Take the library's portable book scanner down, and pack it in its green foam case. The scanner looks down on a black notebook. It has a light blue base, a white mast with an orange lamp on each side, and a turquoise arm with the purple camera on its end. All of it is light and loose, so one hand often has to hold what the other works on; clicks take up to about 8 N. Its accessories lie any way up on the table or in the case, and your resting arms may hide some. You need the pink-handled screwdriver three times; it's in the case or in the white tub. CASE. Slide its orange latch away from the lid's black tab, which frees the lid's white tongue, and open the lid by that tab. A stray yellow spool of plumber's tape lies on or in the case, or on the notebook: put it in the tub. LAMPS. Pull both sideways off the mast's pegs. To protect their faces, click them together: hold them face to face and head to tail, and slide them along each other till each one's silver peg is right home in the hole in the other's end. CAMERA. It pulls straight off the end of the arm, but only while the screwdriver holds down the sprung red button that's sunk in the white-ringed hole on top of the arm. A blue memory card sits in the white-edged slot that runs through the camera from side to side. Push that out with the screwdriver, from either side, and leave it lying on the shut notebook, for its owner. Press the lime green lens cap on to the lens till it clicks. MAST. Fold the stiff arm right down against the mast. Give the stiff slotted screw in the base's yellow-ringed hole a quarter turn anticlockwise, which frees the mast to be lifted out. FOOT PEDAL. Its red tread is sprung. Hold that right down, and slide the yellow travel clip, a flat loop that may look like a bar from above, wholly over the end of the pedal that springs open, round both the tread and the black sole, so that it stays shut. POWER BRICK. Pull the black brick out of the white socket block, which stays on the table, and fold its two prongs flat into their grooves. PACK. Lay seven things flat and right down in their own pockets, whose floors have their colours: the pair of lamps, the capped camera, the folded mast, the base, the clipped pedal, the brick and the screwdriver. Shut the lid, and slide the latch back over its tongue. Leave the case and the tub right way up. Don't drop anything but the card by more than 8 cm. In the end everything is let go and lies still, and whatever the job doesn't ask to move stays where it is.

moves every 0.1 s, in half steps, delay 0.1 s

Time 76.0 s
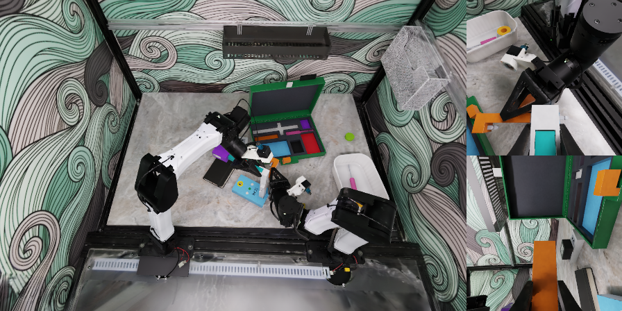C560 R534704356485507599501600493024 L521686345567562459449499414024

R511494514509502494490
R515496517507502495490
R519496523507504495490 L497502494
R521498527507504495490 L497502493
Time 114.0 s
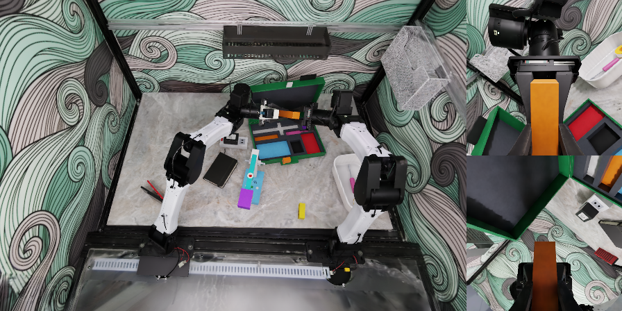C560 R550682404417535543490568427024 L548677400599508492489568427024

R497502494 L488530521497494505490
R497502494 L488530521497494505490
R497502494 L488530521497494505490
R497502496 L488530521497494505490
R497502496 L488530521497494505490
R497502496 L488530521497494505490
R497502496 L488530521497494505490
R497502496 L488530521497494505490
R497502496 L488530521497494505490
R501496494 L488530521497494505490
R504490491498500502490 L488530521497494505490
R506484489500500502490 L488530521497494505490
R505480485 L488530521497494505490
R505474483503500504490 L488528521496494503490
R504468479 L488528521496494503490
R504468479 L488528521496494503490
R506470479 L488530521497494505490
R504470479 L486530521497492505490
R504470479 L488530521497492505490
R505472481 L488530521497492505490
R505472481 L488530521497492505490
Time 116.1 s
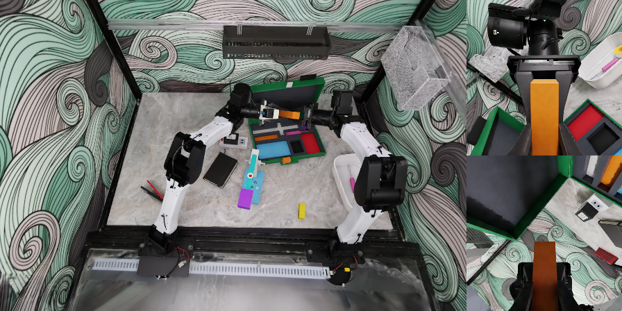C560 R550682404417535543490567427024 L548677400599509492488568427024

R505472483505498503490 L486530523497492505490
R503474483505498505490 L486532523497492505490
R503474483505498505490 L486532523497492505490
R503474483503498506490 L486532523497492505490
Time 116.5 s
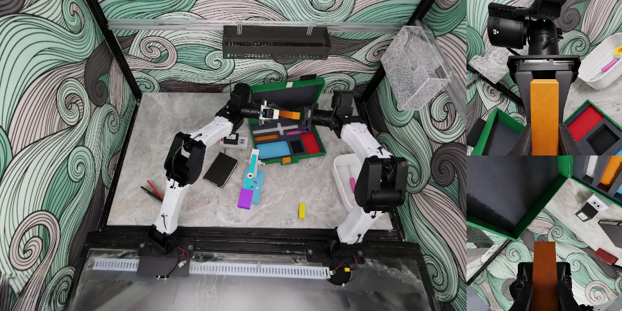C560 R550681404417535544490568427024 L548677399599508491488568428024

R502476487503498504490 L486532525497490505490
R502478487503498504490 L486532525497490505490
R502480489 L486532523497492505490
R500484492 L488534523495492505490
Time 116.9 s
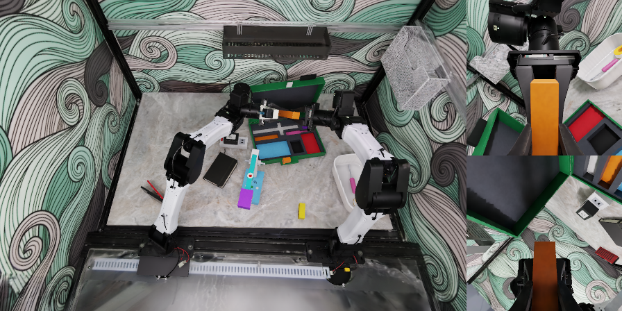C560 R550680403417535544489568427024 L548677399599508491488568428024

R499486494 L486534523495490505490
R499486494 L486534525495490505490
R499486494 L486534525495490505490
R499486494 L486534525495490505490
R499486494 L486534525495490505490
R499486494 L486534525495490505490
R499486494 L486534525495490505490
R499486494 L486534525495490505490
R499486494 L486534525495490505490
R499486494 L486534525495490505490
R497494496 L493528516495494505490
R495498497500498500490 L498520509496496503490
R496498499 L500512502498498502490
R496498499 L504504497498500500490
R496498499 L502504500498500500523
R496498499 L502504500498500500523
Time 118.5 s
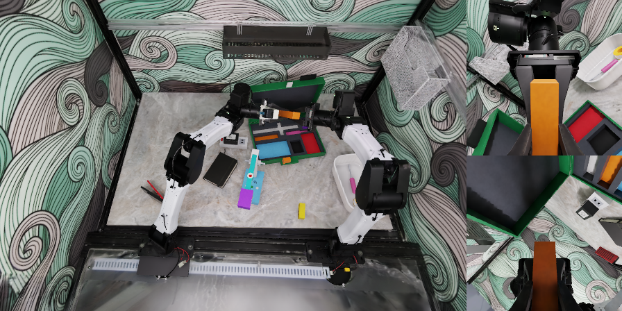C560 R550680402417534544490568427024 L548677400599508492488568428026

L501502496500502500516
R513530526497512493490 L505474475507512495500
R523552538492518489490 L510450457512520490500
R523552538492520487490 L510446455514520487500
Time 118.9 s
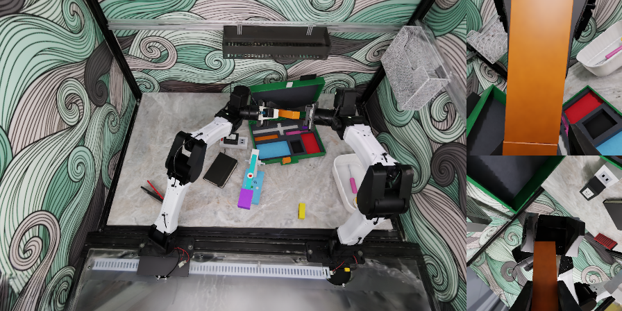C560 R547673397411528537492570429024 L546685405599514500491563423045

R523548536492518487490 L477446466512518490500
R520536531496516489490 L446448473510516490500
R517522523499514492490 L443454478509512492500
R509498515512504490490 L430462472509510492500
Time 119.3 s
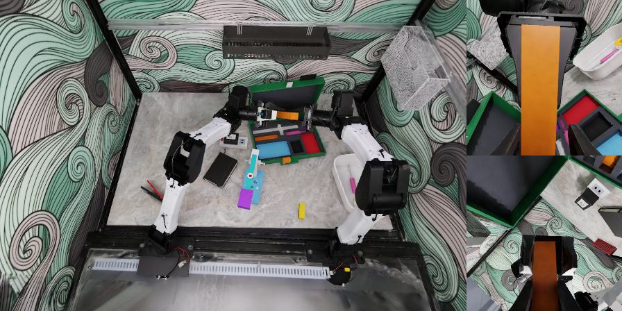C560 R548678400414532540491567426024 L544683403599512496489564424045

R502480510522496490490 L422472464509508494500
R497470507528490489490 L423480449507510495500
R495466505533486490490 L423478447509510494500
R492468501534484487490 L421476448511510494500
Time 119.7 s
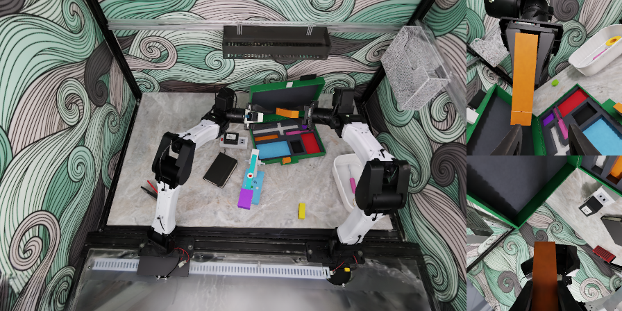C560 R548676402415532543494574433024 L532683399599512497490564424045

R492476500532482488490 L425478449509510494500
R489474498536478487490 L450476461509512494500
R489472496541474488490 L474476472509512494500
R487472494544472488490 L492478479507512495500
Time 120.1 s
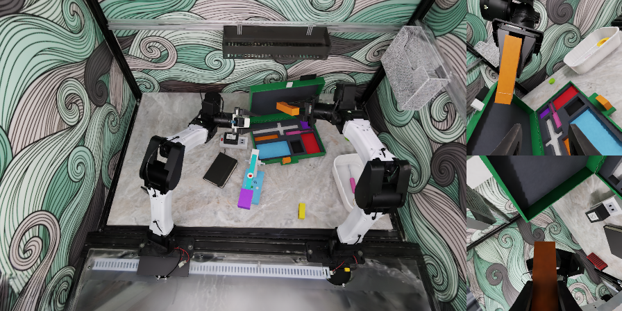C560 R548671404415531543503584446024 L522682395599511497490565425045

R484472493546470487490 L496482480505510495500
R484476491548468485490 L496482480503508495500
R484478491550468485490 L497484482503508495500
R484482491550468485490 L497484484502506498500
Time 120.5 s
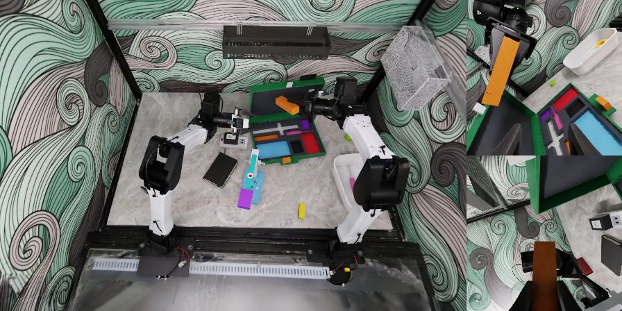C560 R547667405413528540515593467024 L522682394599510495490567426045

R482486489548468487490 L498486490
R480490490548466487490 L497492494
R479492488548466487490
R479496488548466487490 L500504500
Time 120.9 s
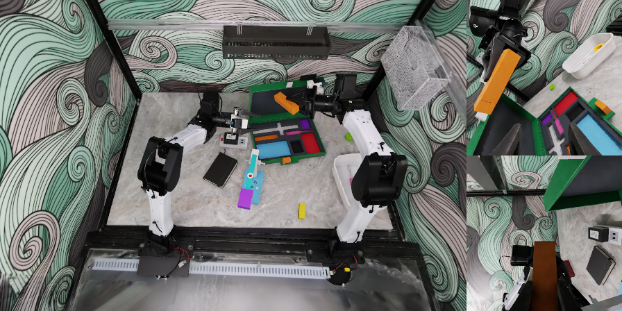C560 R546665407411527536525596491024 L521679392599509493489568428045

R477498486550466487490 L500506502
R475500486550466487490 L498506502
R475504484548466487490 L500506502
R475506484548466487490 L498506502
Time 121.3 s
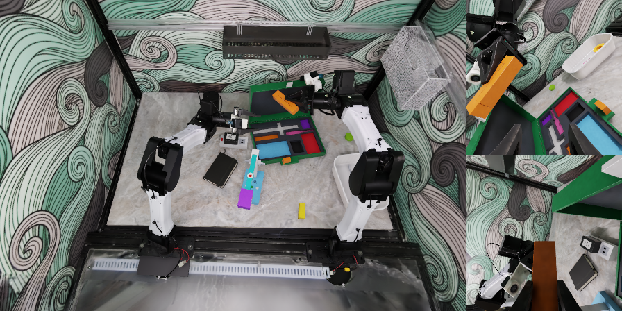C560 R545665408409527531533593518024 L521679392599509493489568428045

R475510484548466487490 L500504502
R475514484548464487490 L500504502
R474518482546464487490 L498504502
R476522482547464489490
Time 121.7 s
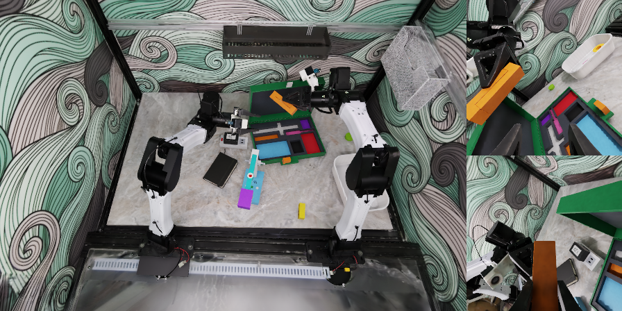C560 R543667409408529527538582544024 L521679392599509493488568427045

R476524480545466490490
R476528480545466490490
R476528482547466489490
R477530484547464489490
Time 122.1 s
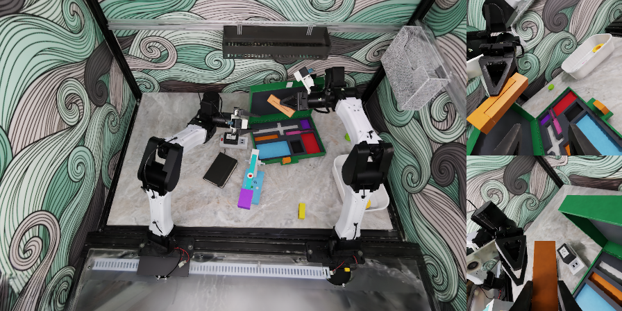C560 R542671409407531522537566566024 L521680392599509493488567427045

R477534484547466489490
R477540484545466490490
R476546482543468490490
R477548486544468488490
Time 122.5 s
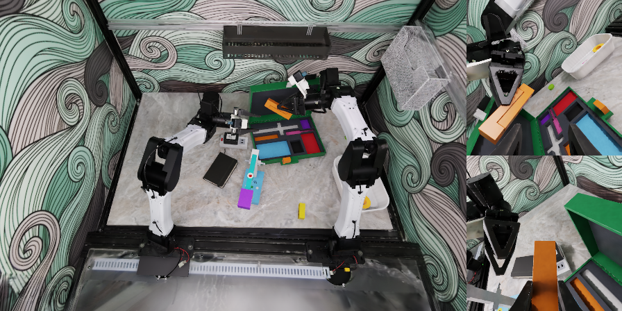C560 R540676410407534517531545584024 L521680392599509493488567427045

R479552488544470488490
R480556492546470487490
R482560491544470488490
R480566492544470486490
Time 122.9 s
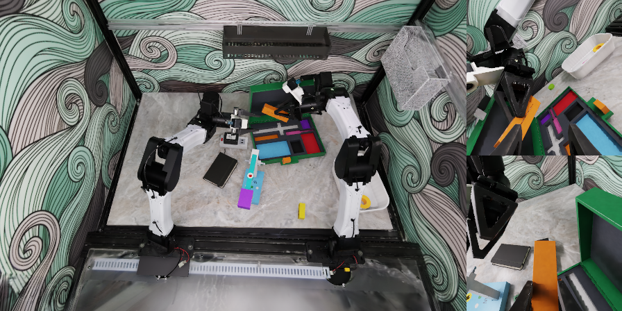C560 R538684410408537513522521595024 L521680392599509493488567427045

R480572492542470486490
R480574490544470486490
R480580490544470486490
R482590489542472486490
